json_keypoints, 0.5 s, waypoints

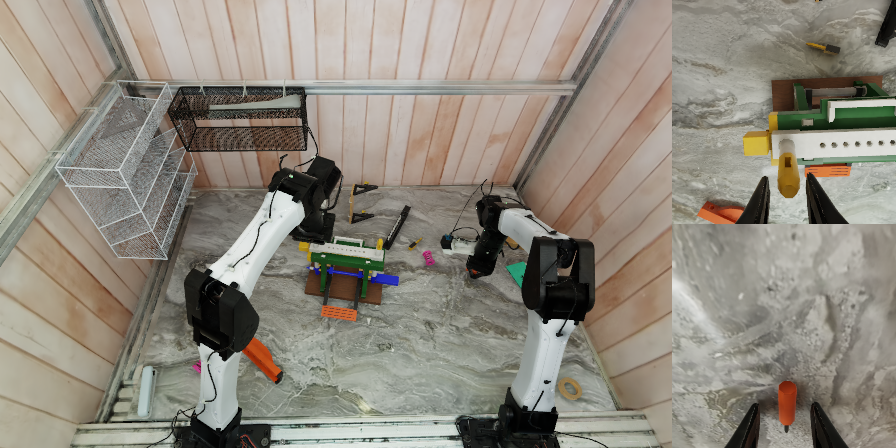R 409 -340 16, 0 -1 -100, 88 -47 1, 37. L 392 110 201, 27 -4 -96, -20 -98 -2, 26. Camera -123 71 887, 63 -2 -78, -2 -100 0
{"right": {"points": [409.1, -338.2, 135.5, 384.1, -326.3, 15.4, 434.0, -353.1, 15.7]}, "left": {"points": [359.3, 114.8, 316.3, 387.2, 87.5, 200.5, 396.6, 132.9, 201.4]}}

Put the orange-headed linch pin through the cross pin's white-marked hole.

{"right": {"points": [409.1, -338.2, 133.8, 394.9, -332.0, 13.7, 423.7, -347.8, 14.0]}, "left": {"points": [359.2, 114.9, 316.3, 387.2, 87.4, 200.5, 396.6, 133.0, 201.4]}}
